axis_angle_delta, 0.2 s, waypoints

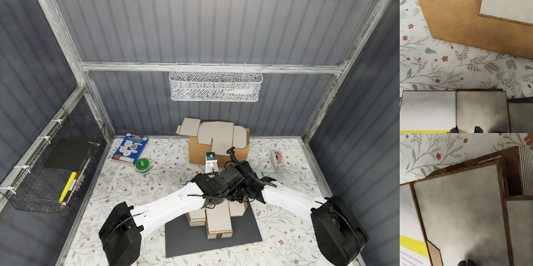R 330 -9 92, 24 58 -78, -10 -78 -61, 0. L 338 37 199, 72 6 -69, 11 -99 3, 11. Camera -84 62 902, 69 3 -72, 4 -100 0

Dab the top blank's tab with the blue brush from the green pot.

right position: -0.3 -0.1 -0.6; rotation: -0.65 0.71 -0.28 1.8
left position: -0.1 0.3 -0.2; rotation: 0.90 0.26 0.35 1.2; gripper: 0.0
